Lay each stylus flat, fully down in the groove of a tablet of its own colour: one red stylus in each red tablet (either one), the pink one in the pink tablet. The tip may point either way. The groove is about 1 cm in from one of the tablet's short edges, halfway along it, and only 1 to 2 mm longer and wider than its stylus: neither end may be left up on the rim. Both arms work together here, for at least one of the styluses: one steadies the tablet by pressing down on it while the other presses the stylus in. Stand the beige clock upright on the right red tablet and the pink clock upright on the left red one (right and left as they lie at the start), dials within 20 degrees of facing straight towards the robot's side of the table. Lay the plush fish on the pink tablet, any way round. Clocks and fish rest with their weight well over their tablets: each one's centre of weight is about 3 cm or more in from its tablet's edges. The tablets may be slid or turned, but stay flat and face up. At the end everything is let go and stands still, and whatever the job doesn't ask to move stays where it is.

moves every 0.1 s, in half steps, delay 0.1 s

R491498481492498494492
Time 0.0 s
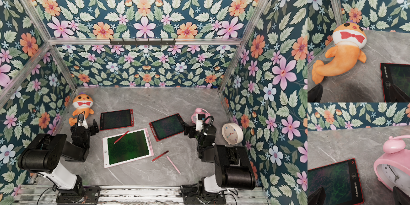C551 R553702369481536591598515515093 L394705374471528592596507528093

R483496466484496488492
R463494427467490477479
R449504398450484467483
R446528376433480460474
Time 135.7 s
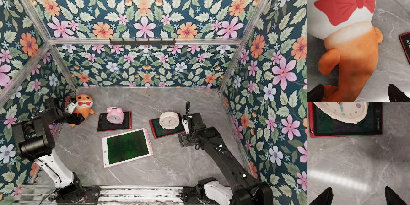C551 R540696340490592539597501524072 L373715387513585552597500476090

L506534519
L506532516
L504532515
L504534515
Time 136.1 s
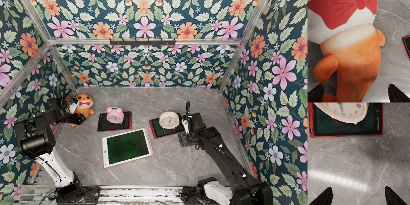C551 R540696340490592539597501524072 L374717389513584552597500476090

L504532512
L506528509
L507524507
L508524506
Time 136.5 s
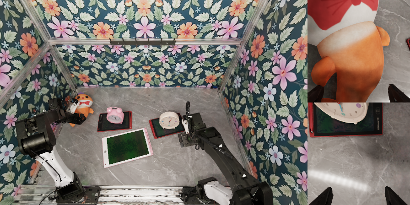C551 R540696340490592539597501524072 L373718389512584553597501477090

L508524506
L508522506
L508520503
L504512501
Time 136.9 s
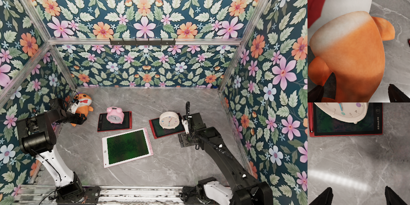C551 R540696340490592539597500524072 L374720390512585552597500477090

hold
L499496502
L499496502
hold
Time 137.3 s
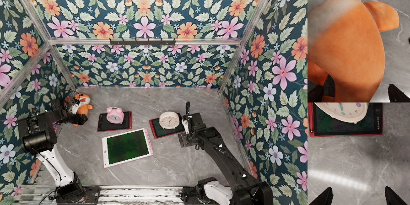C551 R540696340490592539597500524072 L375721390513585551597500477090

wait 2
L498498499500500500495
L498498499500500500495
L498498499500500500492
L498500499500500500492
L498500499500500500492
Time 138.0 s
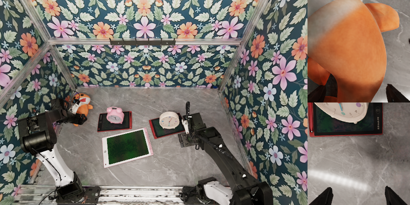C551 R540696340490592539597500524072 L374721390512585551597500477083

L500500500500500500492
L501500498500500500492
L501500498500500500492
L501500498500500500492
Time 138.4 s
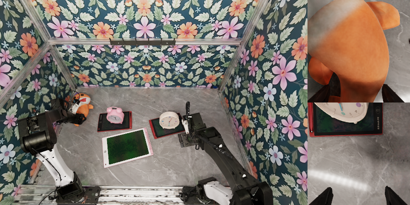C551 R540696340490592539597500524072 L374721390512585551597500477071

L501500498500500500492
L501500498500500500492
L500500500500500500492
L500500500500500500492
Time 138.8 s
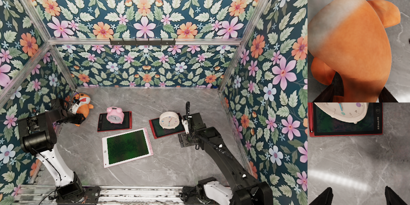C551 R540696340490592539597500524072 L374721390512585551597500477060

L500500500500500500492
L500500500500500500492
L500500500500500500492
L500500500500500500492
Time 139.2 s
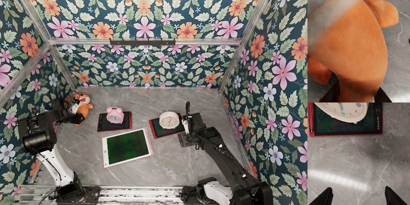C551 R540696340490592539597500524072 L374721390512585551597500477048

L500500500500500500492
L500500500500500500492
L500500500500500500492
L500500500500500500492
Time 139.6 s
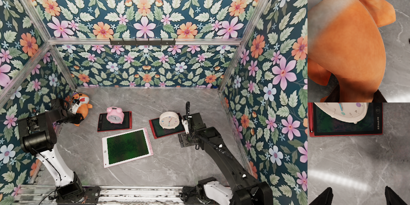C551 R540696340490592539597500524072 L374721390512585551597500477040

L500500500500500500492
L500500500500500500495
L500500500500500500495
L500500500500500500506
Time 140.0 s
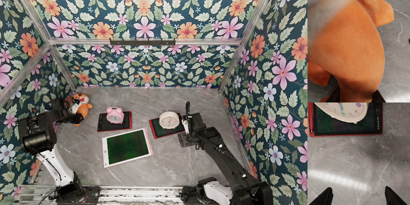C551 R540696340490592539597500524072 L374721390512585551597500477038

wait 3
L500492500
L500486500
L501466498
L501446496
L520438461499508502500
L538430429500516503500
